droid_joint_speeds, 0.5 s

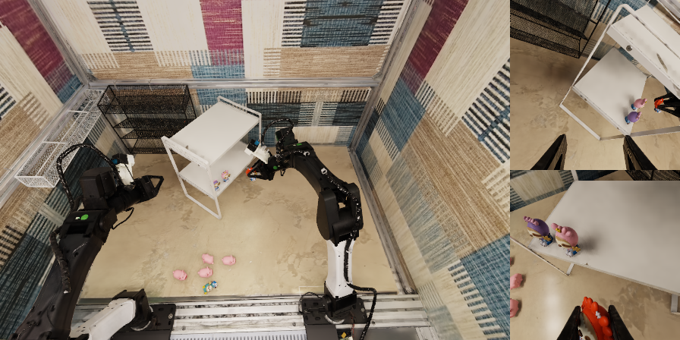R joints 16 118 104 -46 -48 -38, 439 -54 195, 12 81 -58, 94 -28 -21, 26. L joints 0 58 60 -31 20 -21, 330 254 299, 81 -32 -48, -7 -88 47, 52. Camera -117 -60 898, 63 -1 -78, -3 -100 -1

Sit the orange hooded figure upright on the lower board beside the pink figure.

[-0.07, 0.27, 0.33, -0.31, -0.40, -0.80, 0.80, 0.00, 0.00, 0.00, 0.00, 0.00, 0.00, 0.43]
